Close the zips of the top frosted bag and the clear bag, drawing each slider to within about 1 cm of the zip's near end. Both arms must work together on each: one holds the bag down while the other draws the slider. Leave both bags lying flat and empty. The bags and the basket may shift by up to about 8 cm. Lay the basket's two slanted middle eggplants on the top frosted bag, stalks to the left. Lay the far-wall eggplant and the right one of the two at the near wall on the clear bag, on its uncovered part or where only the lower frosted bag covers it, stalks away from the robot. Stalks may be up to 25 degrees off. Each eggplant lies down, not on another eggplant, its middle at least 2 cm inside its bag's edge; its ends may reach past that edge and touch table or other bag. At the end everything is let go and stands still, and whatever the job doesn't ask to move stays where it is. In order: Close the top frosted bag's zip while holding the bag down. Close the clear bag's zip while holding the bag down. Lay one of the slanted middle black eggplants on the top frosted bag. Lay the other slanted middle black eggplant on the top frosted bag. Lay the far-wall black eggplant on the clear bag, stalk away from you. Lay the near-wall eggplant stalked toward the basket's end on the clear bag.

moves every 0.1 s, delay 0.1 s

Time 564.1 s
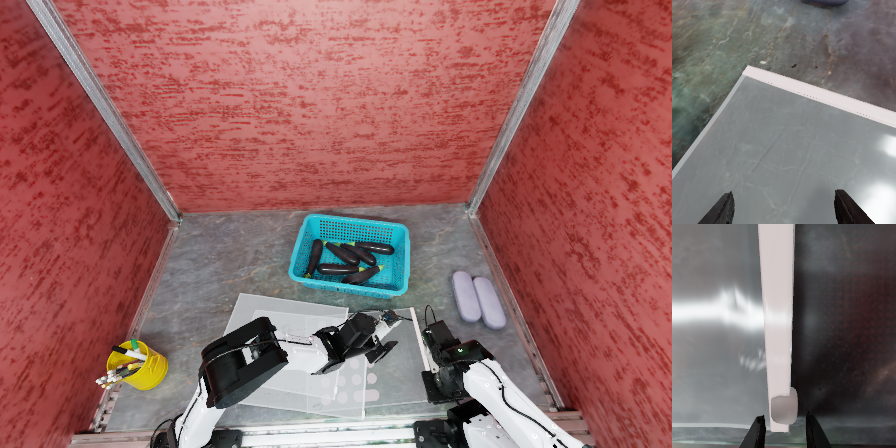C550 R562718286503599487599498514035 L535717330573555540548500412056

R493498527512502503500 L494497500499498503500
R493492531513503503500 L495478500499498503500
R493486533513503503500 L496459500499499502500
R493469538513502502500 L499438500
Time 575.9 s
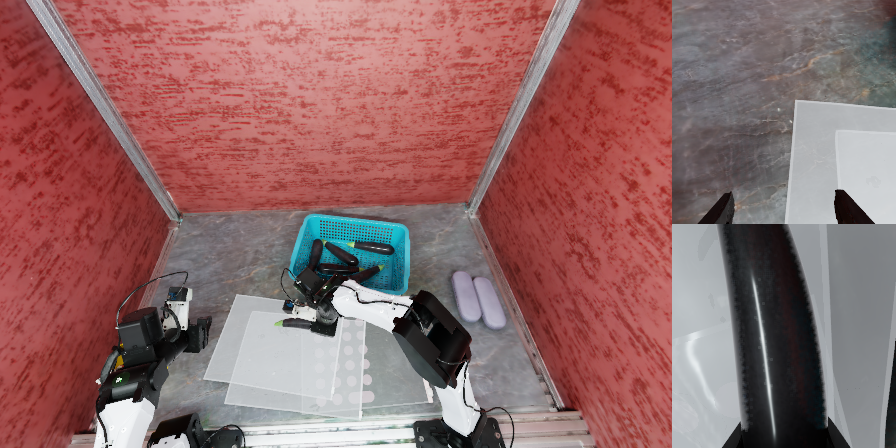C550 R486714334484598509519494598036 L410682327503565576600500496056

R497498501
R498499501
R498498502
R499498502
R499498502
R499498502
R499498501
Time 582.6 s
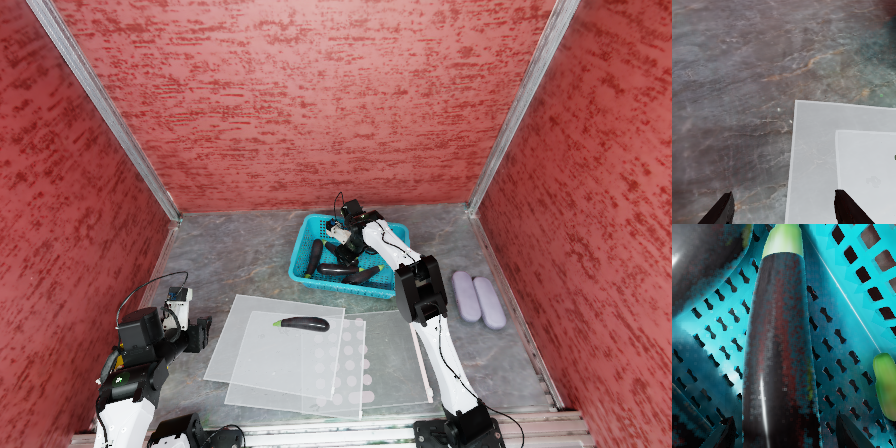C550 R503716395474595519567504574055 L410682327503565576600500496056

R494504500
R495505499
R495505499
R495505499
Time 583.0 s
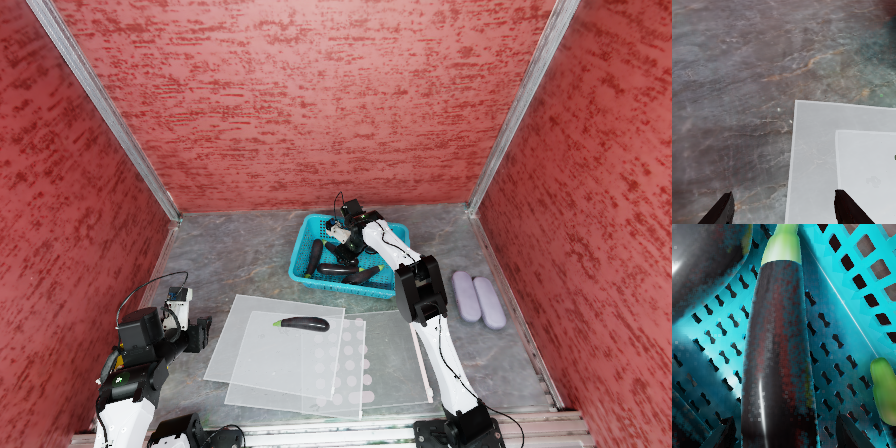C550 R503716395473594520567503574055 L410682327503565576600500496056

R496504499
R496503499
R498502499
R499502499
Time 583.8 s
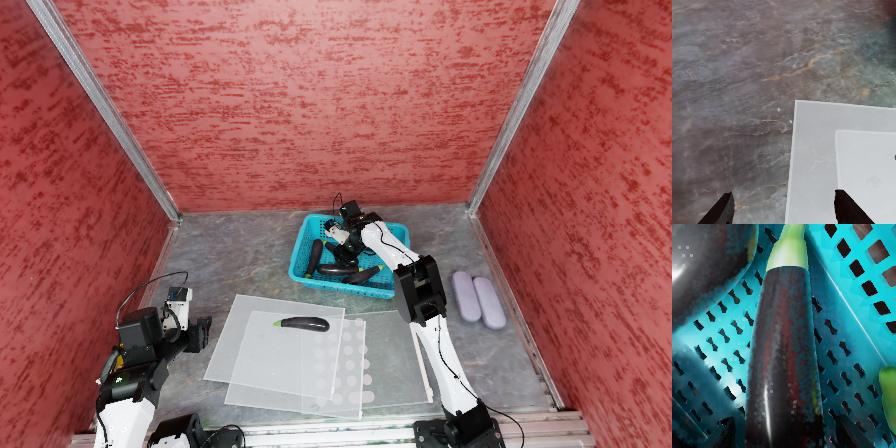C550 R502717395473594520567504574055 L410682327503565576600500496056

R500500499500500499460
R501500499500500499461
R501500499500500499463
R502500500500500500463
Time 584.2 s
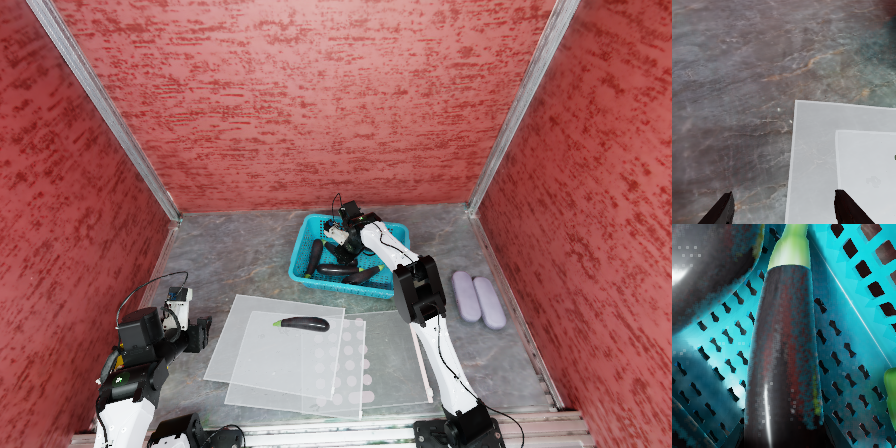C550 R501717395473594520567504575037 L410682327503565576600500496056

R502499500500500500464
R501493501501500500490
R501486502503500501490
R500471504505500502490
R499456505508500503490
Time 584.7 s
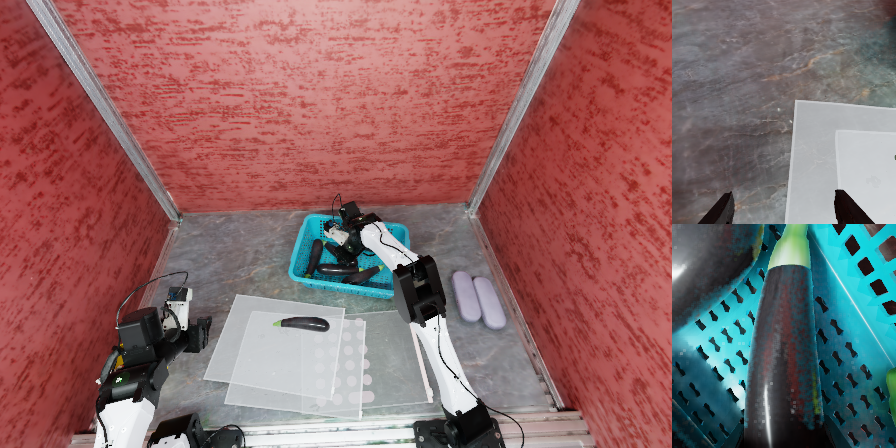C550 R501718395473594520567504575037 L410682327503565576600500496056

R500435505508499503490
R501415505508497503490
R500402501510495504490
R498403495511493505490
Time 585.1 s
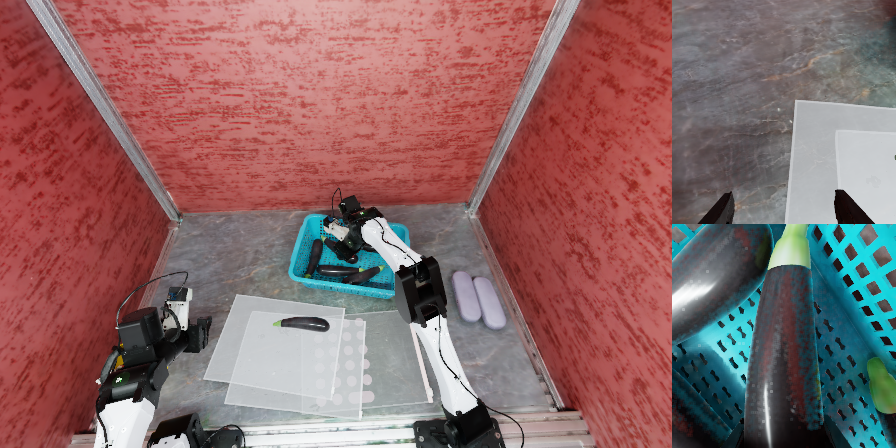C550 R500703397470592525566501576037 L410682327503565576600500496056

R495429466503488501490
R488441449498485498490
R479451433499481499490
R470459419500478500490
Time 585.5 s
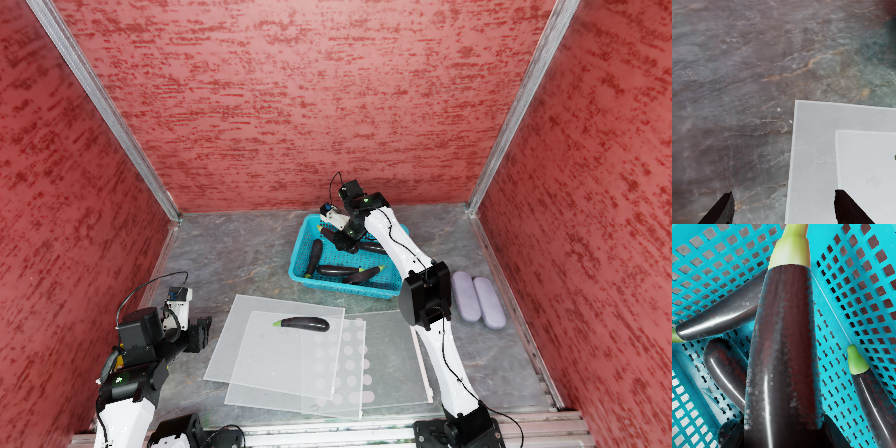C550 R498690386470593519558502582037 L410682327503565576600500496056

R467467413501476501490
R464466424506477504490
R464470432508478506490
R466475432507479506490
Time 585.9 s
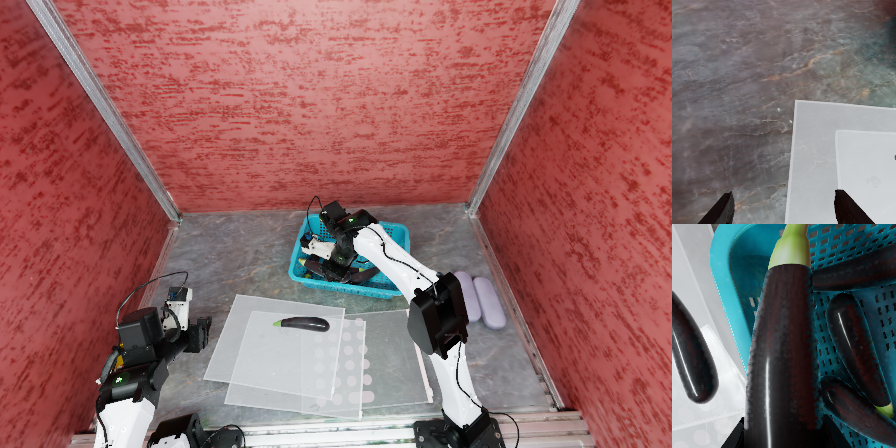C550 R489688352471596505534506594037 L410682327503565576600500496056

R466476431506479506490
R465475430505479506490
R466481431505479506490
R468488432504480506490
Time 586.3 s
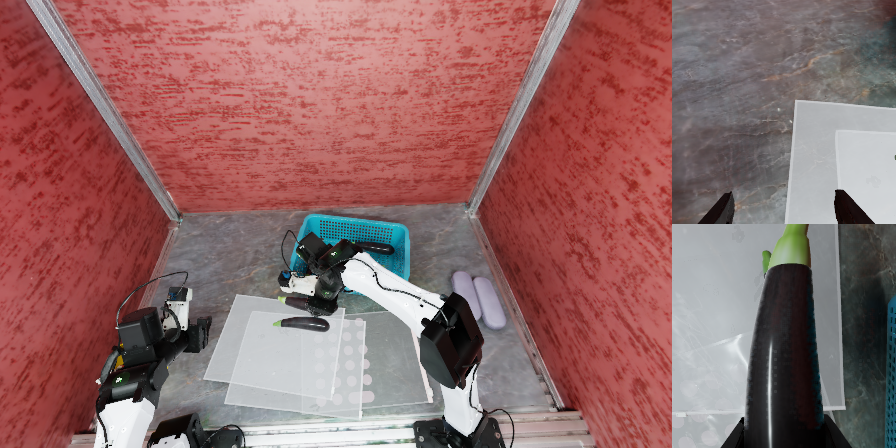C550 R481687329471596499514506599037 L410682327503565576600500496056

R475503446503485505490
R479514461503489506490
R486530482504494507490
R489539496504498508490
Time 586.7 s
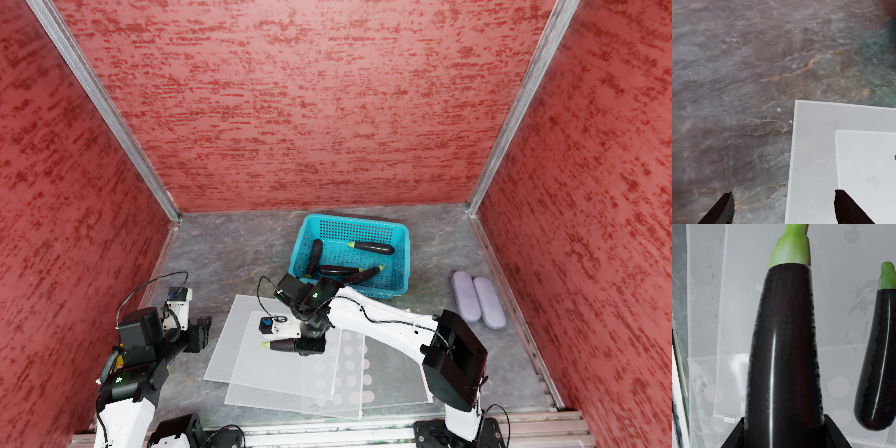C550 R477700310475596492497508600037 L410682327503565576600500496056

R488533506505500509490
R484525510506501510490
R483516512505501509490
R486514510504501508490
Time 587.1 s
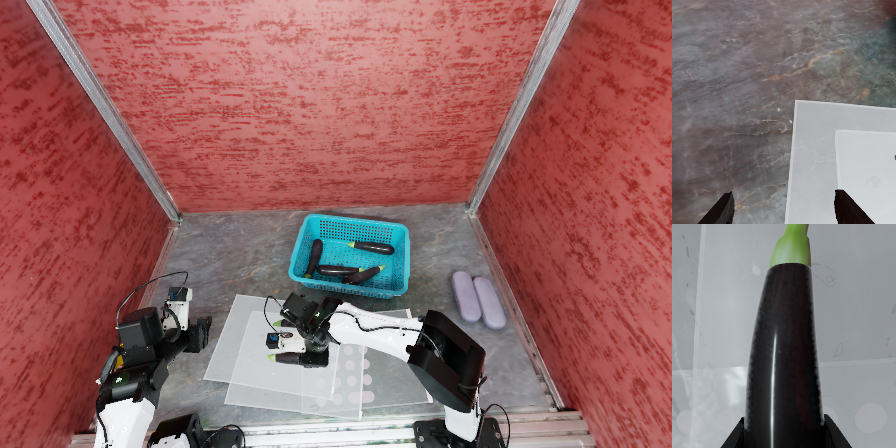C550 R477710310472596494498506600037 L410682327503565576600500496056

R488510508503500506490
R490508506503500505490
R491502506502500505490
R493498504502500504490
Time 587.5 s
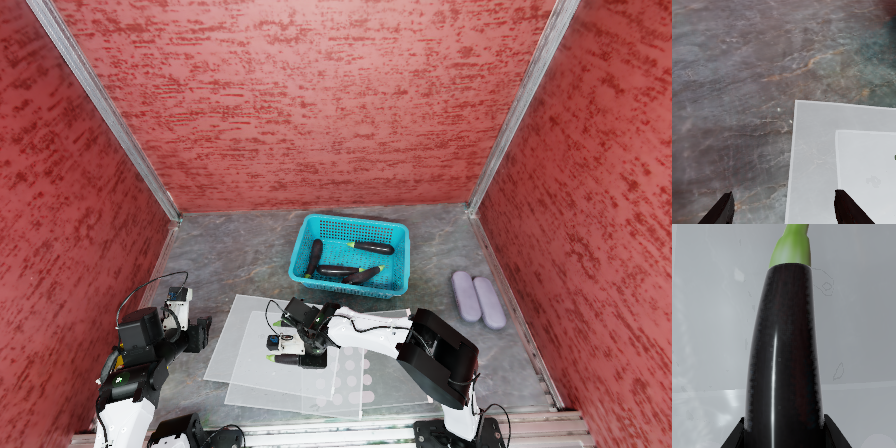C550 R476715311470595495498505600037 L410682327503565576600500496056

R494495504502500504490
R495494503501500503490
R496495503
R496494503
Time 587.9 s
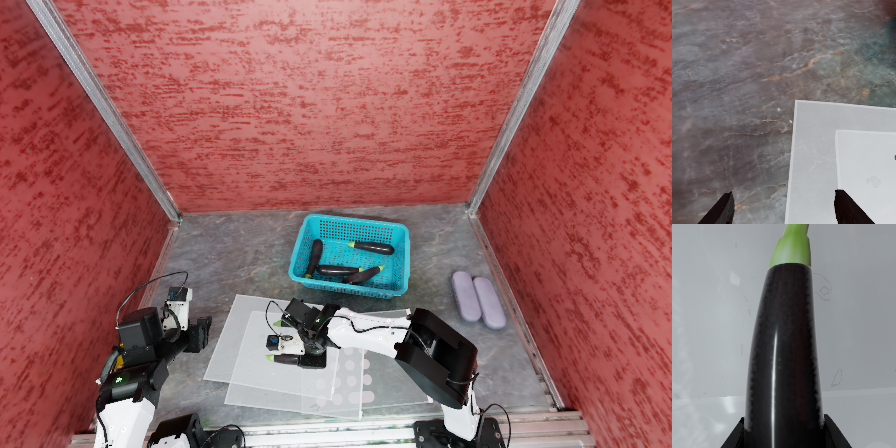C550 R475715312468595495498504600037 L410682327503565576600500496056

R496495502
R496495502
R496495502
R497495502
R497495501
R497495501
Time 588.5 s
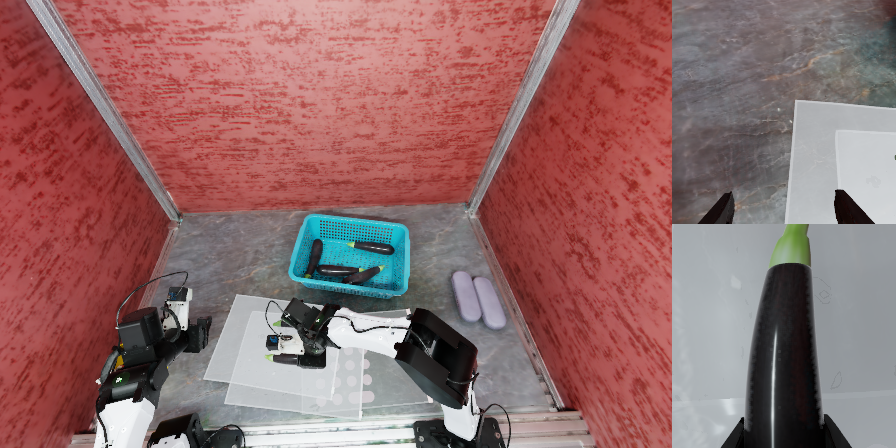C550 R475715312468595495497504600037 L410682327503565576600500496056

R497496502
R498496502
R498496502
R498497501
R499497501
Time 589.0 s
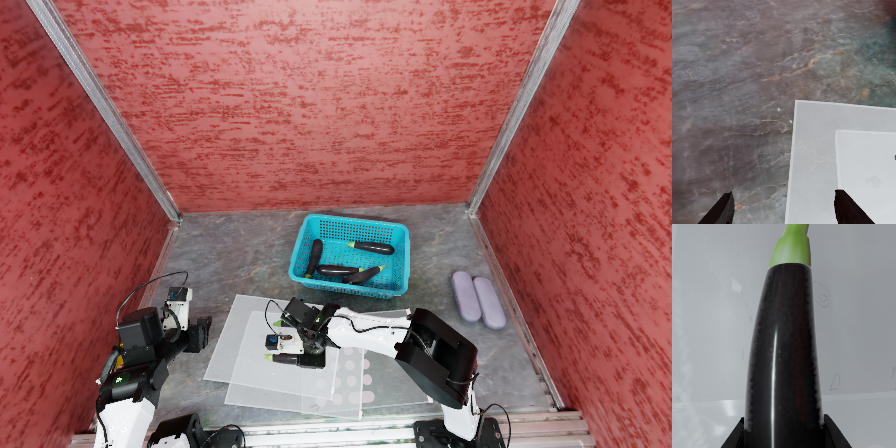C550 R474715312467594495497504600037 L410682327503565576600500496056

hold
hold
hold
R501503499
R501507499
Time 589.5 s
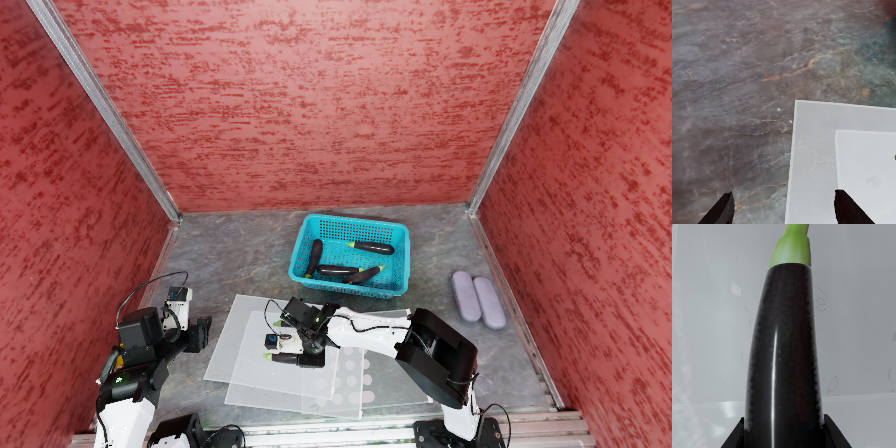C550 R474714312467594496497504600037 L410682327503565576600500496056

R501507499500500500521
R501507499500500500521
R503508498500500499519
R504508498
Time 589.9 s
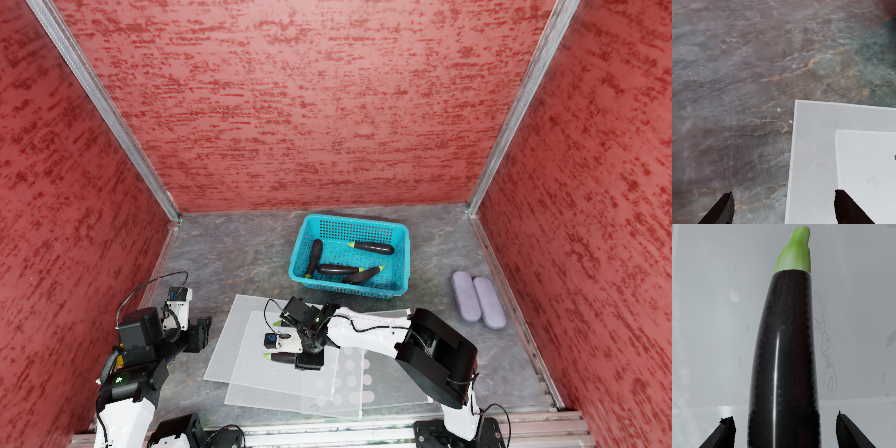C550 R473714313465594497497503600056 L410682327503565576600500496056

R505509498
R506509498
R506503497
R506496498
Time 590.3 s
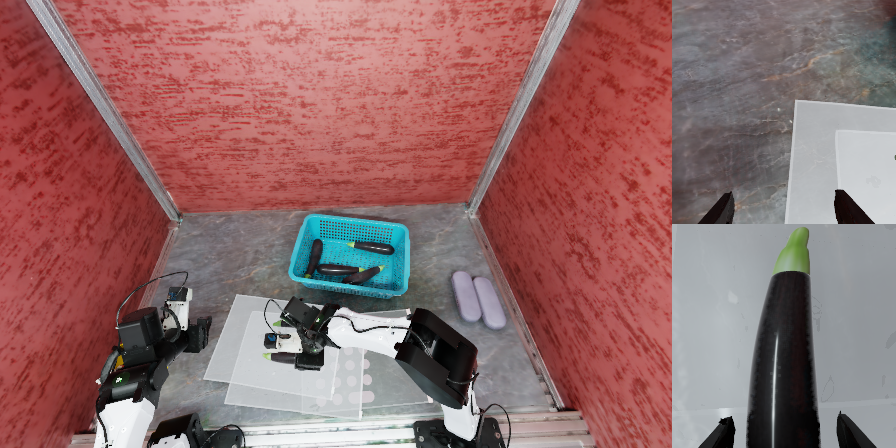C550 R473715312465594496497503600056 L410682327503565576600500496056

R506477500501501498500
R508460501501502497500
R512437508505503497500
R516421516508504497500
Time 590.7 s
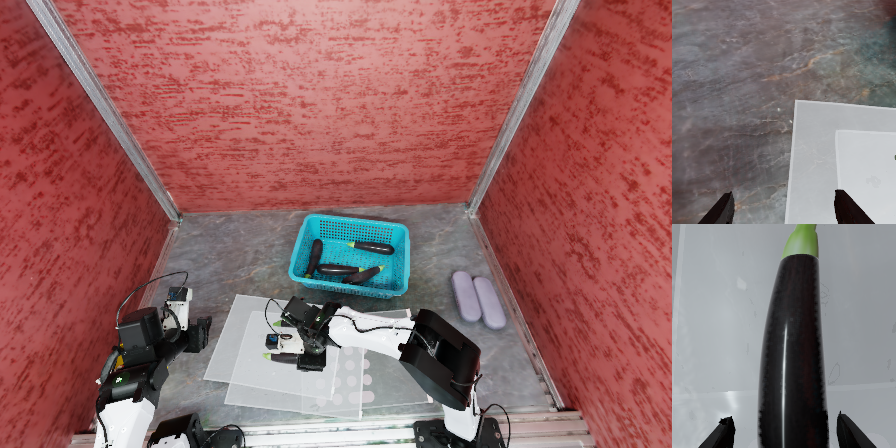C550 R474708312467594496498503600056 L410682327503565576600500496056

R531425527511506493500
R547436536512508489500
R562459546514509484500
R568473551516509482500
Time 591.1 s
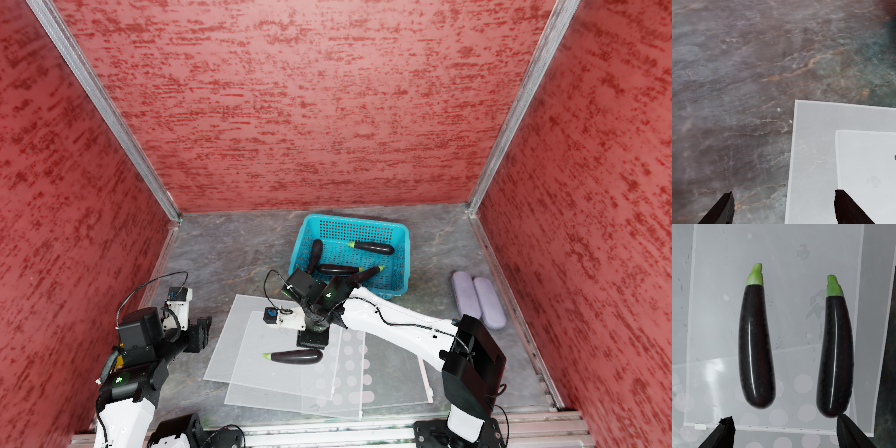C550 R484685325471595513507489599056 L410682327503565576600500496056

R570485555518509481500
R567488559519508482500
R565490562521508484495
R564492562521507484495
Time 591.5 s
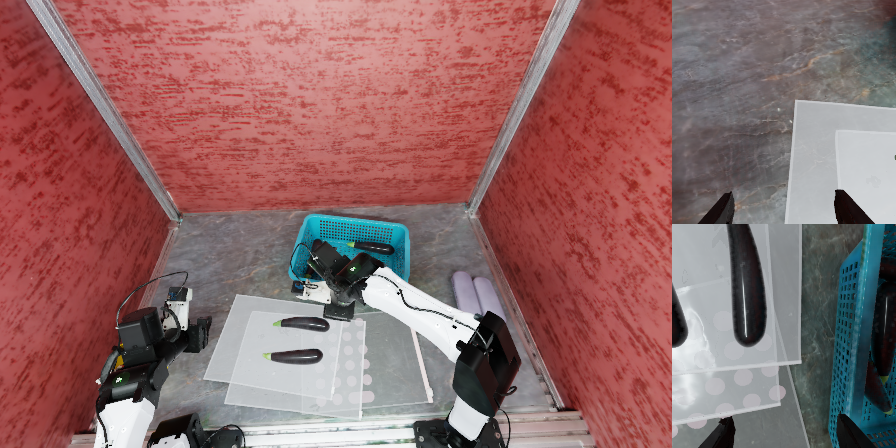C550 R500683342485595528514474595055 L410682327503565576600500496056

R562496564521507485495
R560498566521507485500
R556505568521506486500
R552513569519505487500
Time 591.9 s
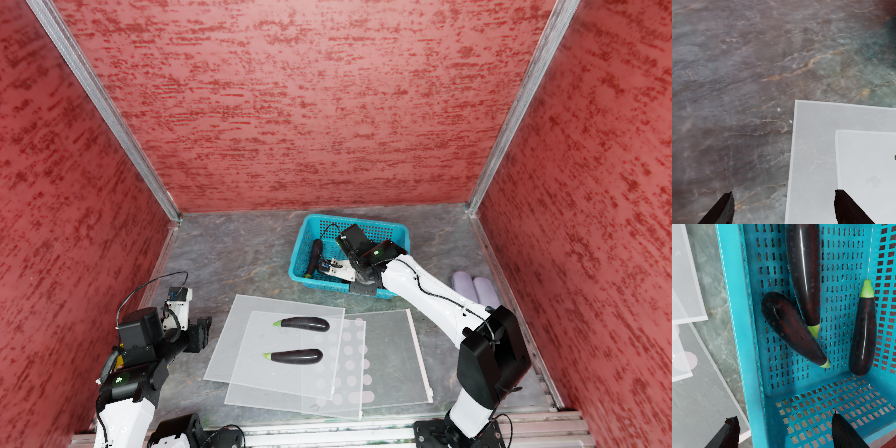C550 R518683361499589546519455587050 L410682327503565576600500496056

R543528569516504488500
R537539569513503489500
R526544559509502492500
R518541551507500494500
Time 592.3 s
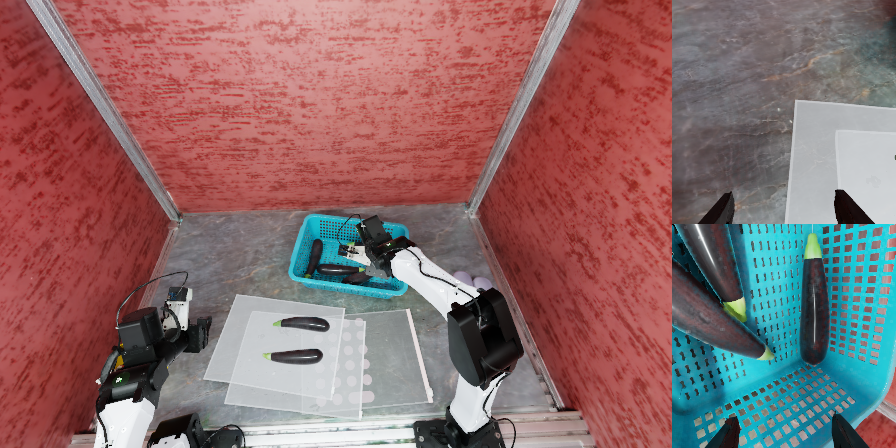C550 R530695380509583555519444581050 L410682327503565576600500496056

R511528538506500496500
R507518529506499497500
R504506520505500498500
R503500515505500499500
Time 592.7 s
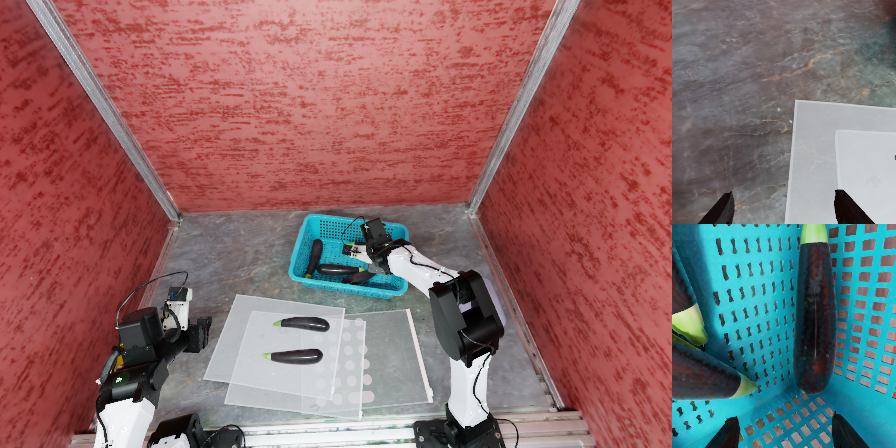C550 R531703388510581558517442579050 L410682327503565576600500496056

R503500511503501499500
R504501509
R505502508
R505502508
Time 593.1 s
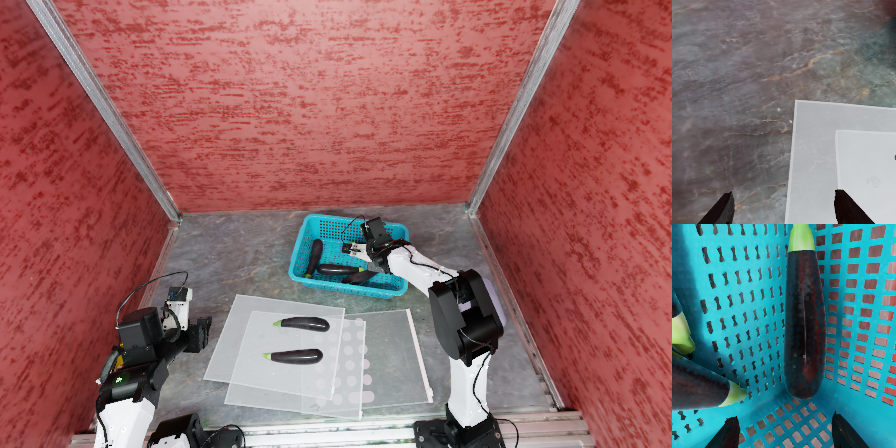C550 R531703389509580559517441579050 L410682327503565576600500496056

R504501507
R503499506
R501497504
R501497502
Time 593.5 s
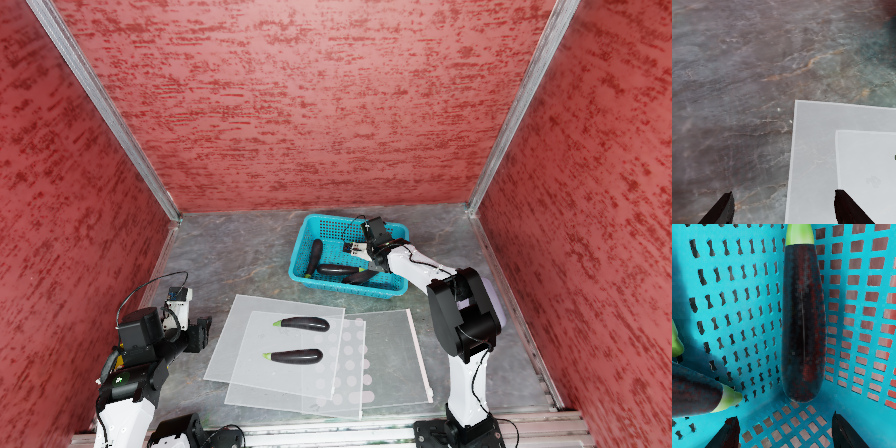C550 R532703390510580559517440578050 L410682327503565576600500496056

hold
hold
hold
R502504504
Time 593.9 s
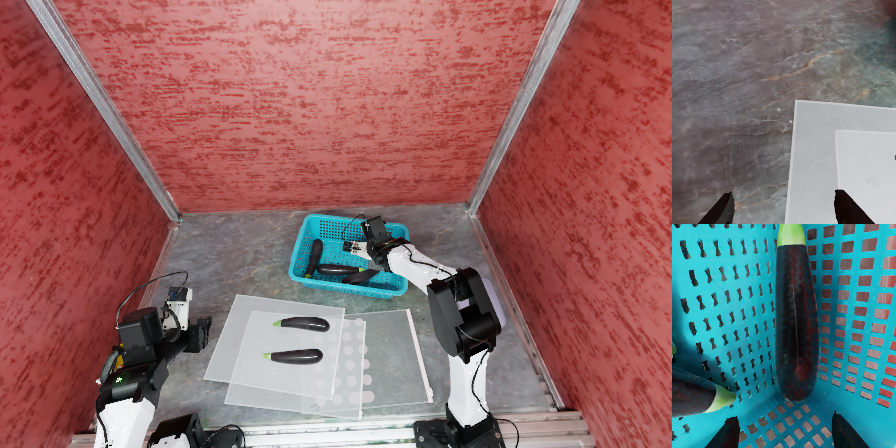C550 R532703391511579560517439578050 L410682327503565576600500496056

R503507508500500502500
R506513516
R507518522500499504500
R504520523500499504500
R501521521501498504500
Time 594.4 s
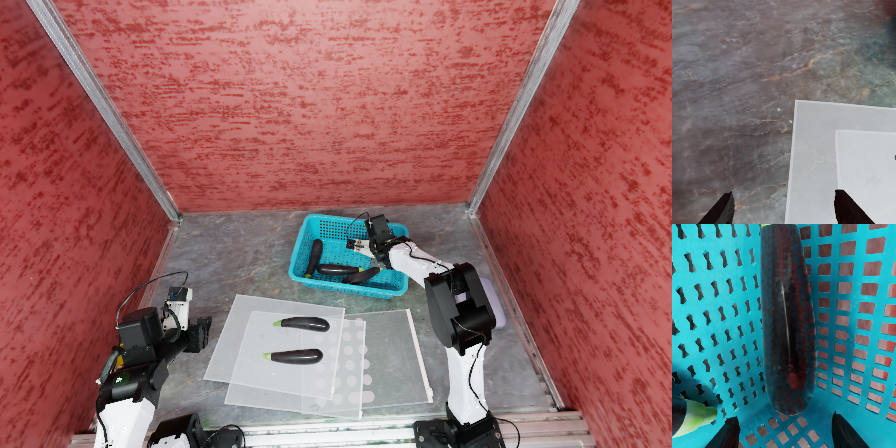C550 R536708397512580559519440577050 L410682327503565576600500496056

R498518516501498503500
R496515514501497503500
R496511512501498503500
R497509511501498503500
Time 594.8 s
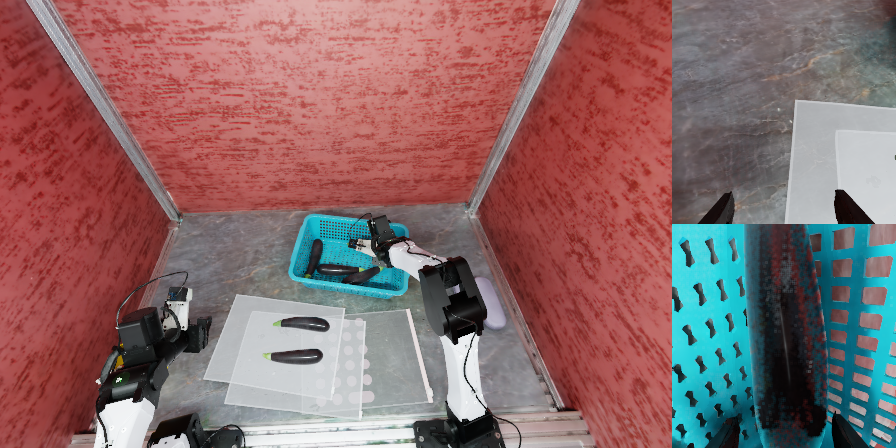C550 R537715401510580559519440578050 L410682327503565576600500496056

R497505507
R496504504
R496504501
R496504500
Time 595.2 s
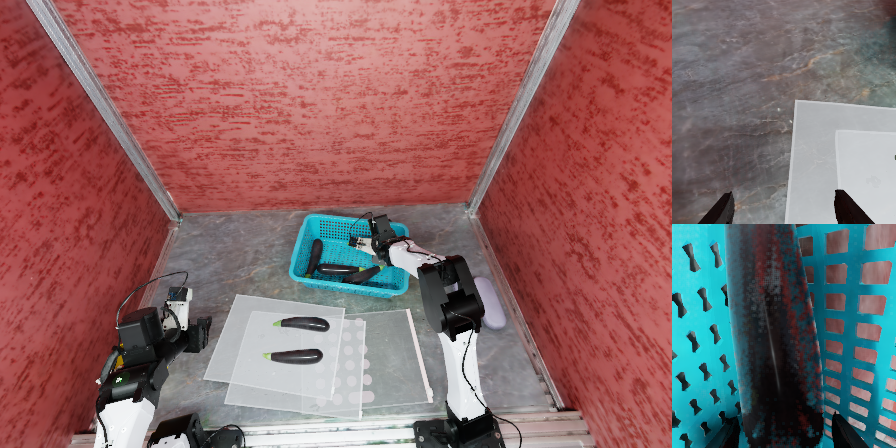C550 R537715403510579560520439577050 L410682327503565576600500496056

R496504500
R496504500
R496504500
R497504499
R498504499
R499504498
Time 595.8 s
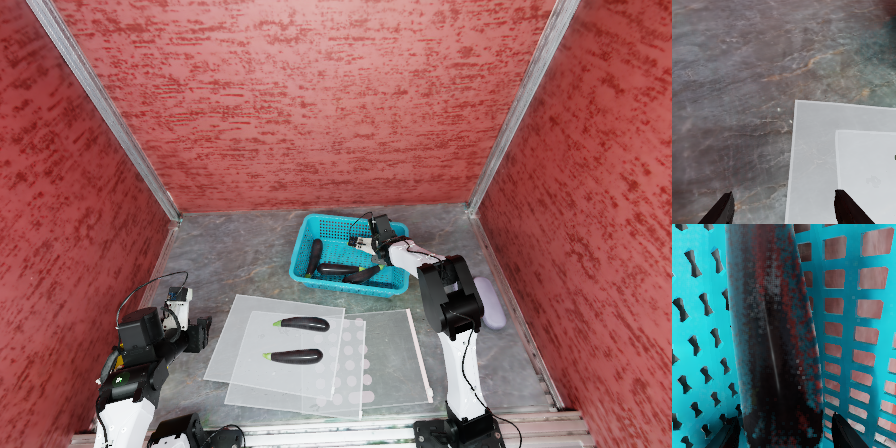C550 R536715404508579561519439577050 L410682327503565576600500496056

R499504498
R499504498
R499504498
R500504498
R500504498
R500504498
R500504498
R500504498499500499460
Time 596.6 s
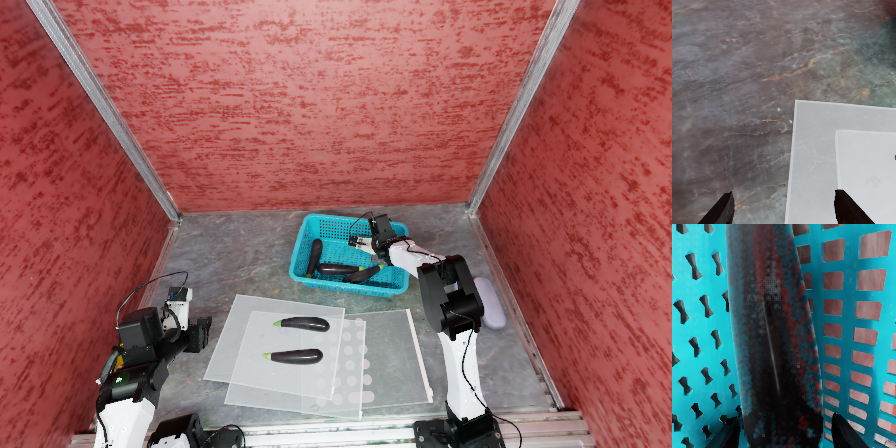C550 R536715404508579561520439577050 L410682327503565576600500496056

R500504498499500500460
R501501497499500499464
R501500497499500499465
R501500497499500499465
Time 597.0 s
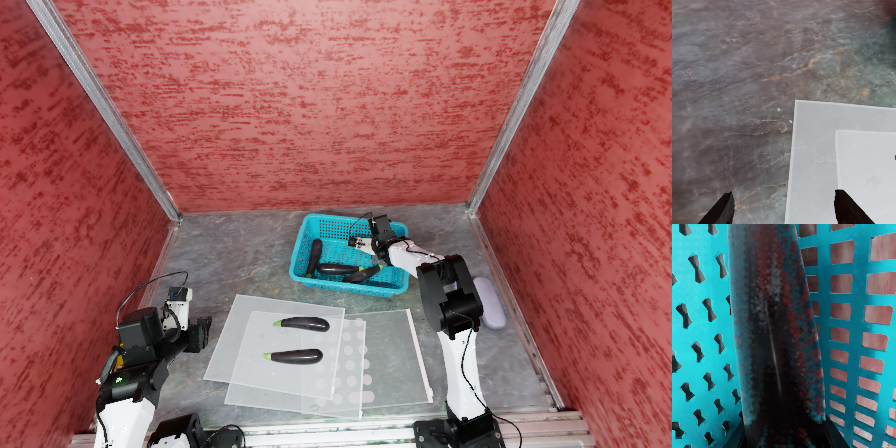C550 R536716404507579561520439577035 L410682327503565576600500496056

R501500497499500499465
R500496494
R499491492
R498480485
R498469479499502499490
R497454475499505500490
R495441475500508501490
R495425480502514503490
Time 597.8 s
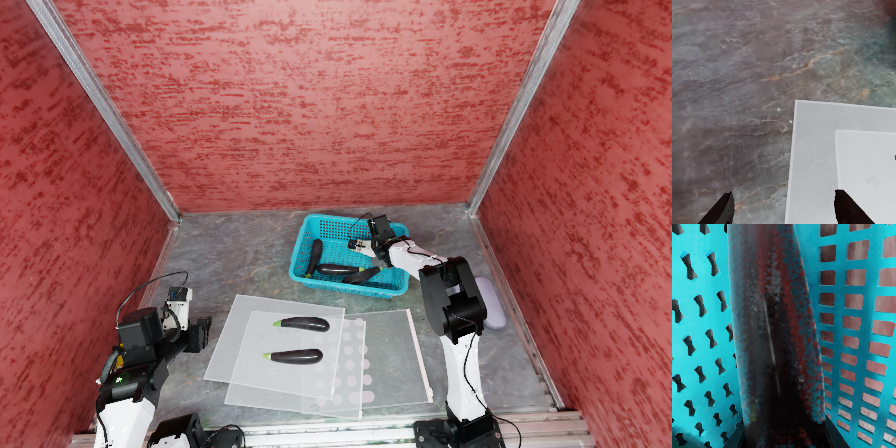C550 R535712397509583555520445581035 L410682327503565576600500496056

R496412484503518504490
R498410489505520504490
R500416487505519503490
R504436484504516502490
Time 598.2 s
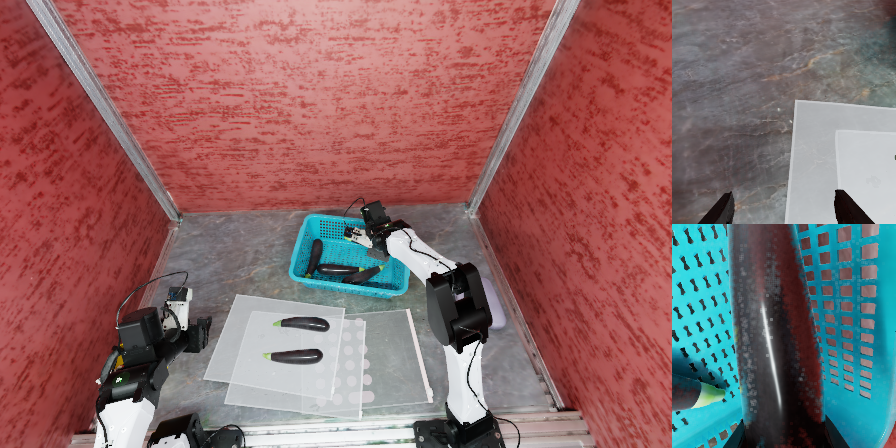C550 R532693394513584553533446578035 L410682327503565576600500496056

R506451485503513501490
R506463489503509500490
R505465495506506500490
R502467500508504500490
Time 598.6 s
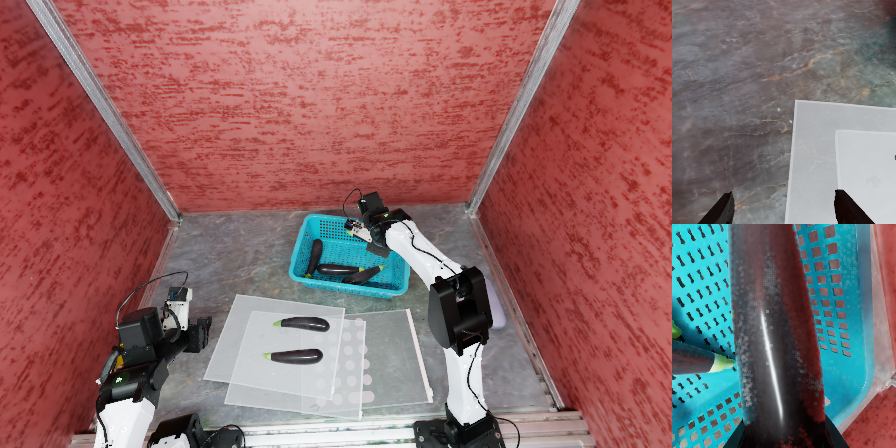C550 R533689390518586547540450577035 L410682327503565576600500496056

R501468502508503500490
R500468503509503500490
R500468504509502501490
R499470504509502501490
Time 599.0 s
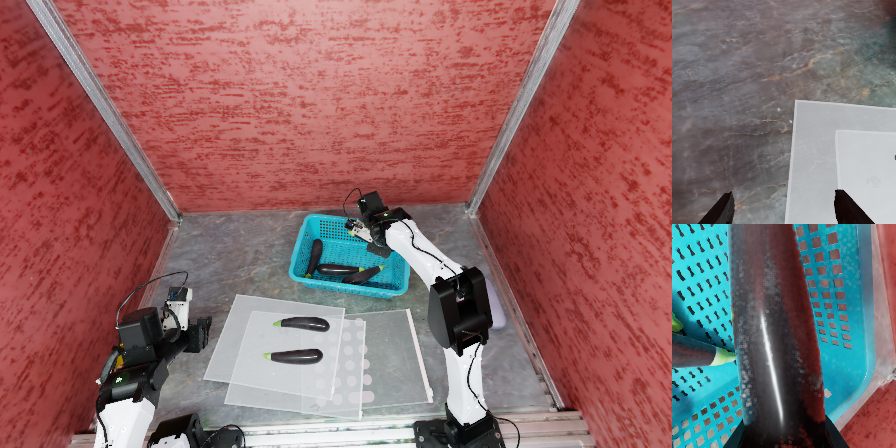C550 R534688389519586547540449576035 L410682327503565576600500496056

R500475504507501501490
R500484504505501501490
R500496502
R500505500
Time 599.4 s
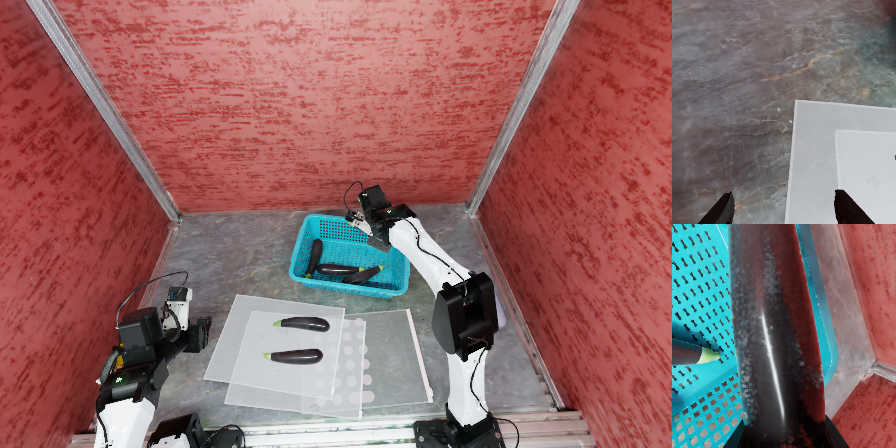C550 R534680390519583553542444571035 L410682327503565576600500496056

R500506500
R500506500
R500506500
R500506500
R500506500
R500506499
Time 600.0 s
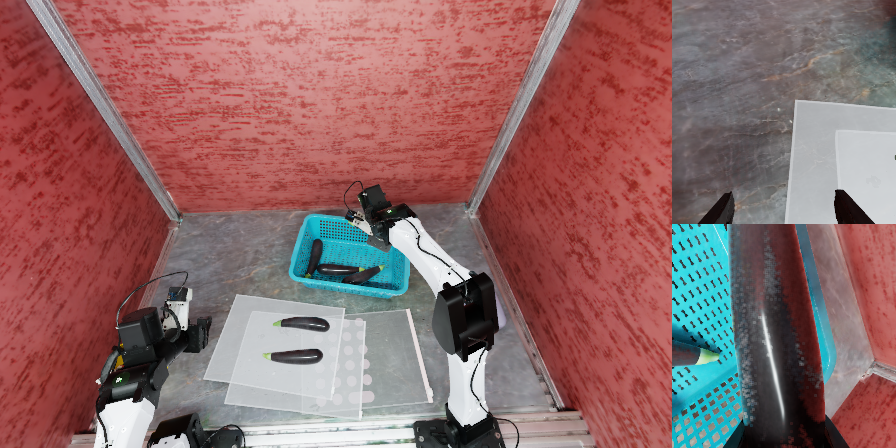C550 R534680391518582554542444571035 L410682327503565576600500496056

R500506499
R500505499
R500503500
R500503500
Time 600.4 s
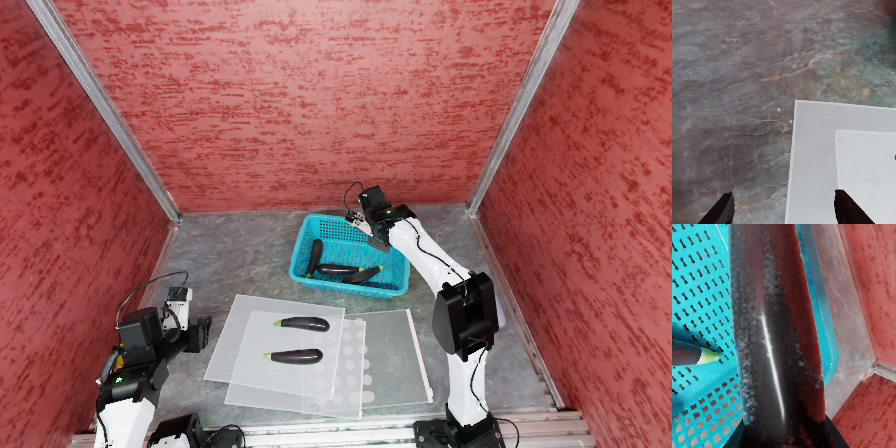C550 R533681390518583553543445571035 L410682327503565576600500496056

R499502500
R500502500
R499502500
R500502500
R500502500
R499502500
R500502500
R500502500
hold
R499502495499502500490
R498502490499504501490
R496502475497509502490
R494501460496514504490
R493495440496522506490
R493486426497528508490
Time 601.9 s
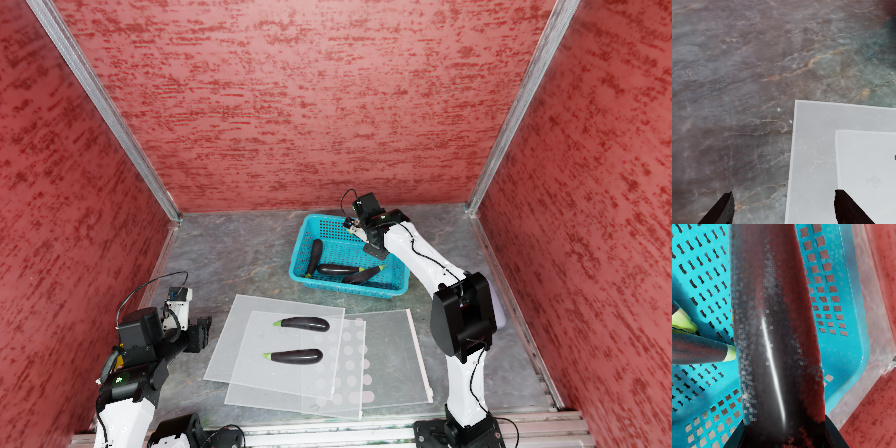C550 R530686381521587545550451571035 L410682327503565576600500496056

R494478416498533509490
R495478412497537509490
R497484409496539509490
R499490407494541508490
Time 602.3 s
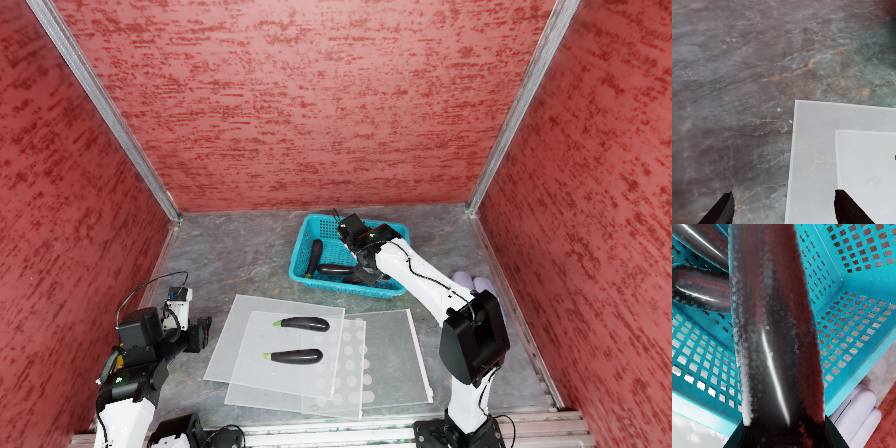C550 R525682357524590536572459555035 L410682327503565576600500496056

R500494405493541509490
R499494404492542509490
R499501408493540509490
R499508412493539509490
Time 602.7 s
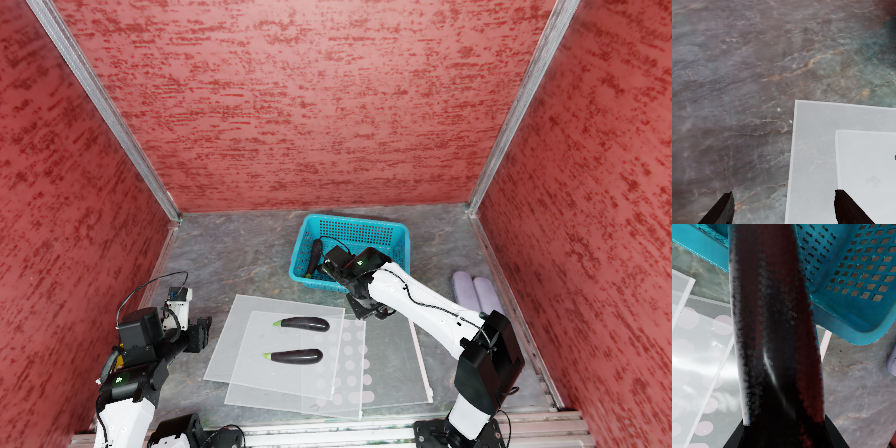C550 R522683329525595520590470530035 L410682327503565576600500496056

R502520429494533507490
R503528446495528505490
R503539470498520504490
R501547486501513503490
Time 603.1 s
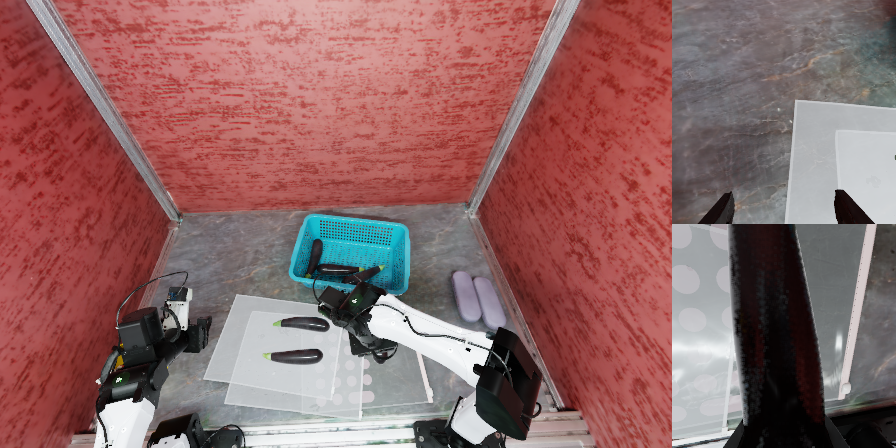C550 R523694310526596506596474508035 L410682327503565576600500496056

R498544496503508504490
R495538501504504504490
R494528504503502503490
R496522503502501502490
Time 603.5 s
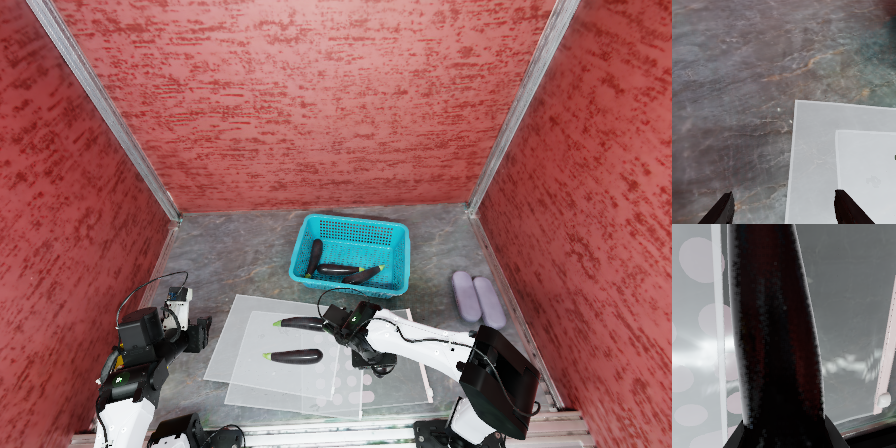C550 R523708308524597505597476502035 L410682327503565576600500496056

R498516502
R501514500
R503509499
R504504498
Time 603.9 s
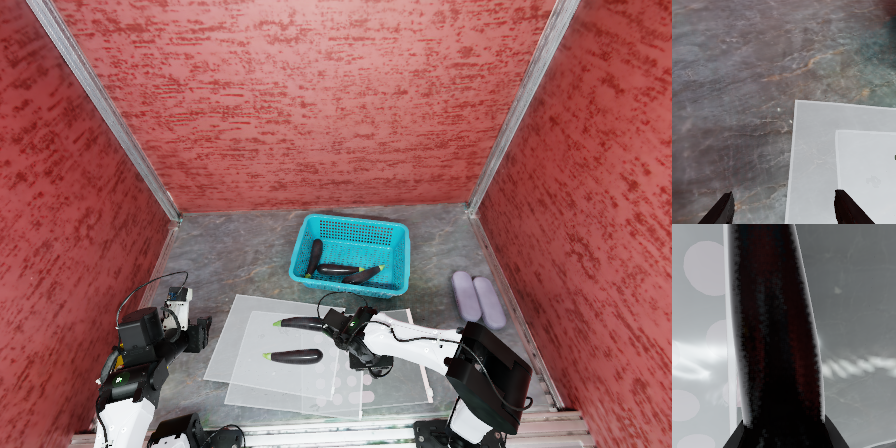C550 R522713309521598506598479502035 L410682327503565576600500496056

R504500498
R505499497
R506499497500501497490
R507499496499501497490
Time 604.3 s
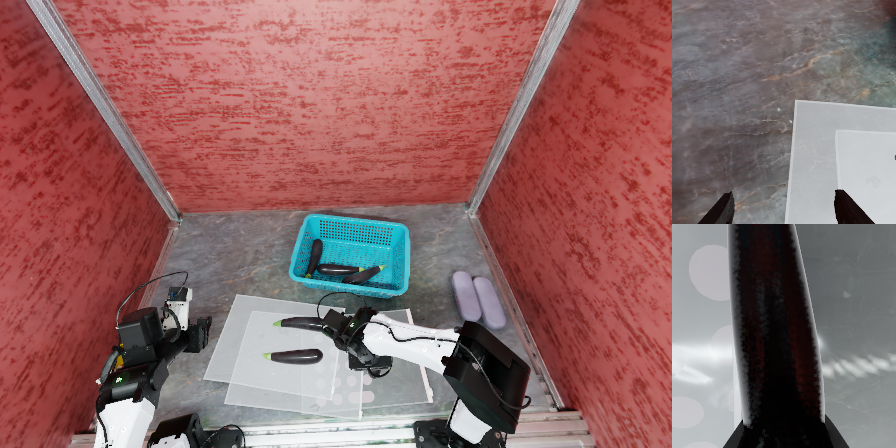C550 R521713310520598507598480501035 L410682327503565576600500496056

R507499496499501497490
R507499497499500497490
R506499497
R504499498
